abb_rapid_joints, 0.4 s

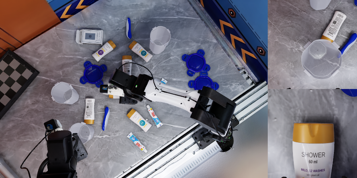R joints 31 112 73 -34 -7 -22, 342 -70 30, 17 25 -95, 81 -58 0, 56. L joints -30 82 85 -74 -8 -22, 275 174 233, 36 -5 -93, -13 -99 0, 47. Camera 216 -34 1023, 12 -8 -99, -56 -83 0
T_ROB_R: MoveAbsJ [31.2,112.3,72.8,-34.2,-7.1,-21.7], vmax, fine, tool0;
T_ROB_R: g_MoveTo 56.2;
T_ROB_L: MoveAbsJ [-30.3,81.8,84.6,-73.7,-8.1,-21.6], vmax, fine, tool0;
T_ROB_L: g_MoveTo 46.5;

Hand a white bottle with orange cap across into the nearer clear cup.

T_ROB_R: MoveAbsJ [31.3,112.8,70.8,-31.8,-6.4,-20.8], vmax, fine, tool0;
T_ROB_R: g_MoveTo 56.0;
T_ROB_L: MoveAbsJ [-30.3,81.8,84.6,-73.5,-8.1,-21.6], vmax, fine, tool0;
T_ROB_L: g_MoveTo 45.7;
